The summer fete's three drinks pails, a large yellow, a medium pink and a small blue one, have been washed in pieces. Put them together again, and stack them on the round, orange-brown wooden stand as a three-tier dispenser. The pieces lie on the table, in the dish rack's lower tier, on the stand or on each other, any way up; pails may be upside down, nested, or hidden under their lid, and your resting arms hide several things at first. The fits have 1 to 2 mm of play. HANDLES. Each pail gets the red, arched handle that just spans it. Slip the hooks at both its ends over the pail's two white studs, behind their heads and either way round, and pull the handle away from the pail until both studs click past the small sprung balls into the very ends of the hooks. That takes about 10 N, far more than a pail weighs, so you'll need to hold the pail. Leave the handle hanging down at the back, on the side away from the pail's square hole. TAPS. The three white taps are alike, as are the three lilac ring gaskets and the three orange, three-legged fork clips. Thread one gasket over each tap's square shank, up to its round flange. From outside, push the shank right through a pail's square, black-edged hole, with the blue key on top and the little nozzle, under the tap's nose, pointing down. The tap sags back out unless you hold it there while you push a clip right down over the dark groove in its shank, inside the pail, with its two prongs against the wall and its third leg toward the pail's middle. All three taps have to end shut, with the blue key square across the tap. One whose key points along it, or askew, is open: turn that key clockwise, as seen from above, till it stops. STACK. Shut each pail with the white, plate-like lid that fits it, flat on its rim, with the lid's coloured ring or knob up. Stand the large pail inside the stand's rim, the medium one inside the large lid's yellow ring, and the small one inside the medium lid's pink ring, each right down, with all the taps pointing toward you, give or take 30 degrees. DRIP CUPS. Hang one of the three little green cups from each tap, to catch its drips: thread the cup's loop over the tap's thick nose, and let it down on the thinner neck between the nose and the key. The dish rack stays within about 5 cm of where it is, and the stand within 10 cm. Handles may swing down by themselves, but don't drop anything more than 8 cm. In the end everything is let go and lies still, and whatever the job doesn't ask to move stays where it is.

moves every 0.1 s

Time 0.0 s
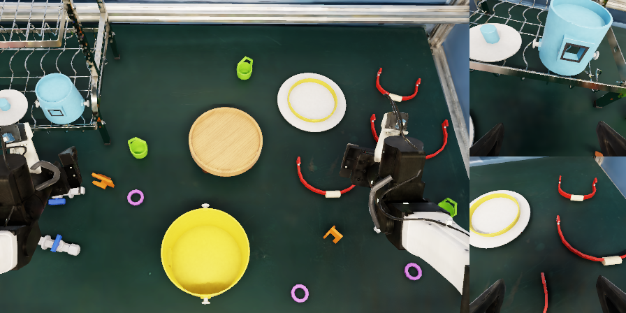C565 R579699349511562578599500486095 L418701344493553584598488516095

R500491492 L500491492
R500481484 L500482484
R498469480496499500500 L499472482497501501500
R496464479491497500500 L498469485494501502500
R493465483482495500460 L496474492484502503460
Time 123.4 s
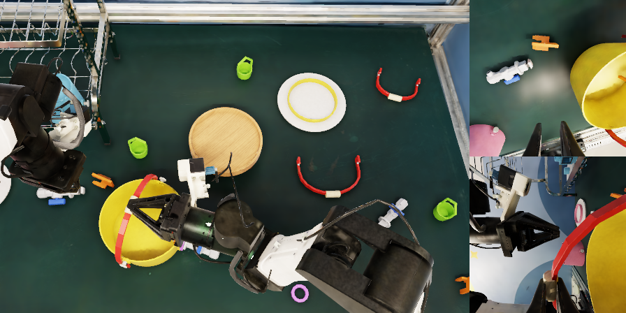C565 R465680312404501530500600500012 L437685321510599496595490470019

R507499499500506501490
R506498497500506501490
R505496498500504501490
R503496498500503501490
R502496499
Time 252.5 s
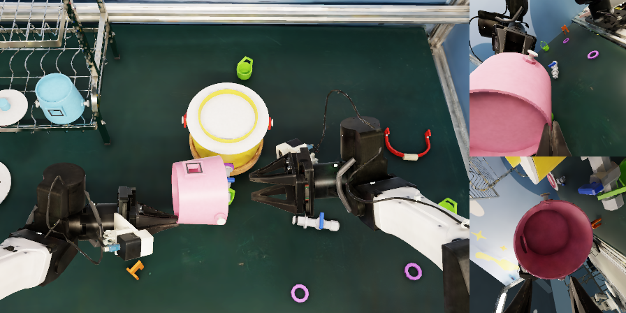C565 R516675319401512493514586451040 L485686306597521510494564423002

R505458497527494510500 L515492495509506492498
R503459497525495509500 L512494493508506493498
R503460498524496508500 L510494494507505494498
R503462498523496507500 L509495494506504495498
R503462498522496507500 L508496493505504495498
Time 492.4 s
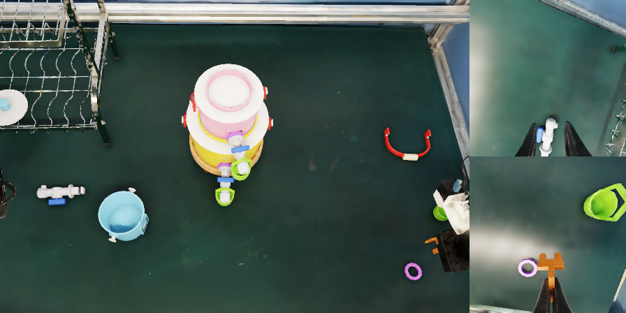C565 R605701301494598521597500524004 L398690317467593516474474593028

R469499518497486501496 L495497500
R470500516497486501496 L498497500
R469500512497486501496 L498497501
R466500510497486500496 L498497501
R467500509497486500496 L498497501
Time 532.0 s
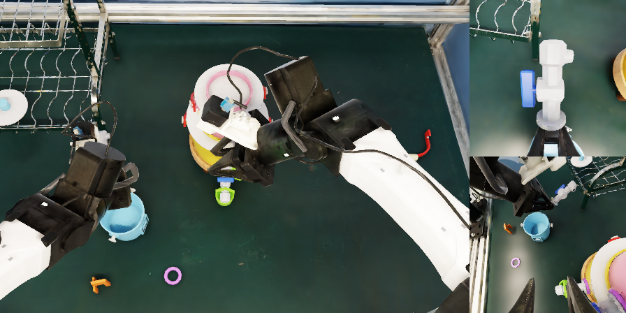C565 R499662324423564501513513598034 L452689329498576565599492512013

R503478501507499505500 L509487501511519515490
R502485501504500503500 L508488502510516513490
R501494502 L507489502510514512490
R500499502 L507489502510513511490
L507489502510513510490
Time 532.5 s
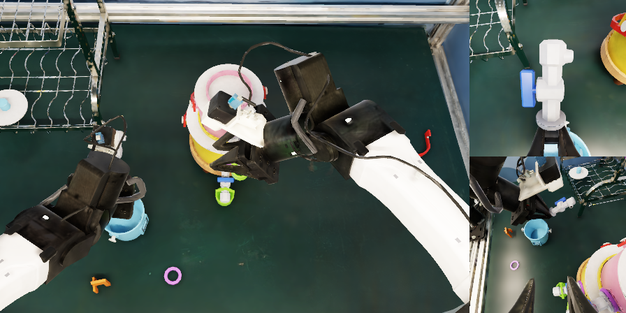C565 R500658324420561504512509599034 L455687328501572570599507491013

L506489502509511509490
L505491504508507506490
L503493504506504503490
L502495504505502501490
L501495504505501500490
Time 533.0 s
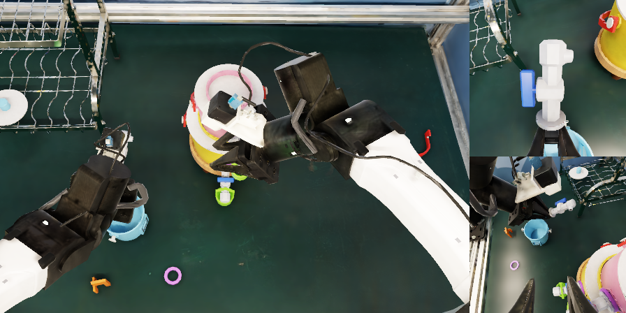C565 R500658324420561504512509599034 L456686327502570572598513484013

L501495504505501500490
L502495504504500500490
L502495503
L502497502
hold
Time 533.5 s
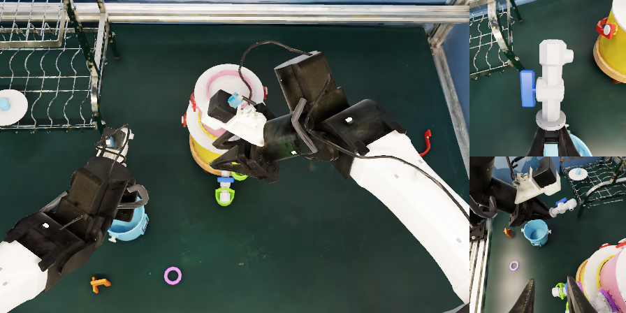C565 R499657325420560504512509599034 L456684328502567574598515484013

hold
hold
L504497498502507505490
L507494495505513510490
L510491493508517514490
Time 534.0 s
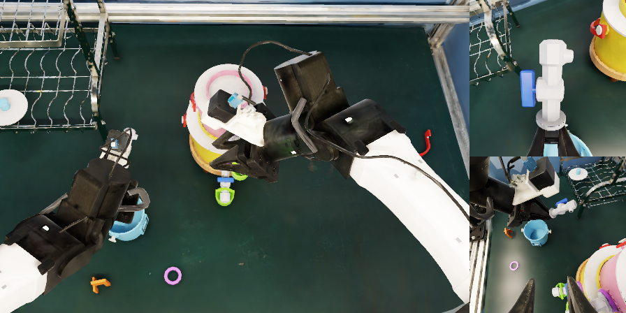C565 R499657325420560504512509599034 L458684328504565576596518480013

L510490493509519516490
L510489494510519518490
L510489494510519519490
L510489493511519520490
L509489493511518520490
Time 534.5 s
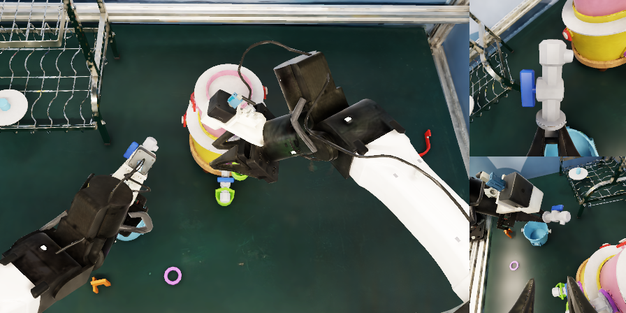C565 R499657325420560504512509599034 L463679324511557581580543459013

L509489493512517520490
L509489493512517520490
L509488494513517520490
L509488494513517520490
L509487495514516520490
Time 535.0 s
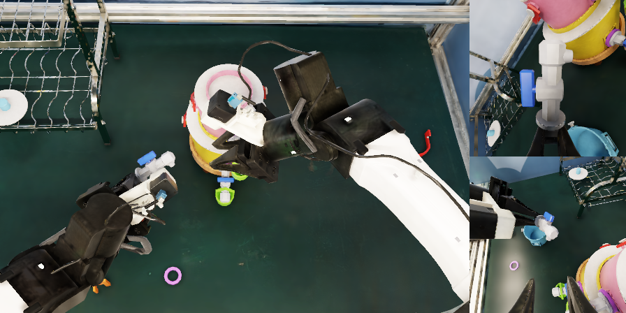C565 R499657325420560504512509599034 L466675321516549586559565452013

L510487495515516520490
L510487497516515519490
L511486498516514519490
L512484500517514519490
L513482501519513518490
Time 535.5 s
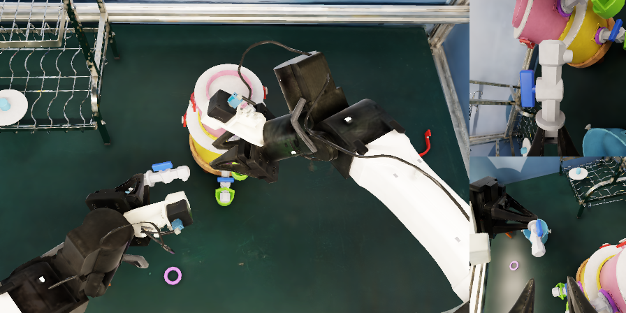C565 R499657325420560504512509599034 L471671320523538590527586457013

L512481506521512517490
L513480509522511516490
L513476517524508515490
L513475522526507513490
L509476522524505511490
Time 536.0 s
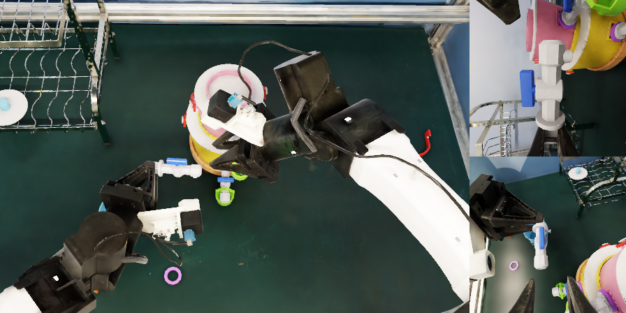C565 R499657325420560504512509599034 L474667325526521594502597478013

L506476519522504508490
L506477510516504504490
L506483505511504500490
L505490502506504499490
L504497501503503499490
